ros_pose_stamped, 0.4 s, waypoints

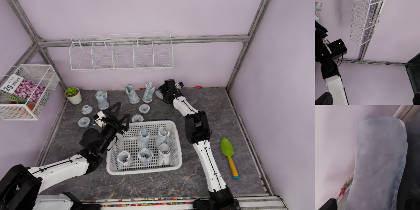R 690 -118 47, 80 18 -58, -43 -50 -75, 74. L 349 94 284, 87 -47 17, -6 24 97, 89. Camera -116 -50 876, 64 -1 -77, -3 -100 -1
right_pose: {position: {x: 0.6902, y: -0.1180, z: 0.0467}, orientation: {x: -0.792, y: 0.403, z: -0.353, w: 0.294}}
right_gripper: {position: 0.0736}
left_pose: {position: {x: 0.3487, y: 0.0936, z: 0.2840}, orientation: {x: 0.521, y: 0.382, z: 0.329, w: 0.689}}
left_gripper: {position: 0.0885}

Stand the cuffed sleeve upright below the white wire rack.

right_pose: {position: {x: 0.6985, y: -0.1163, z: 0.0383}, orientation: {x: -0.792, y: 0.402, z: -0.355, w: 0.291}}
right_gripper: {position: 0.0724}
left_pose: {position: {x: 0.3486, y: 0.0935, z: 0.2841}, orientation: {x: 0.521, y: 0.381, z: 0.330, w: 0.689}}
left_gripper: {position: 0.0888}
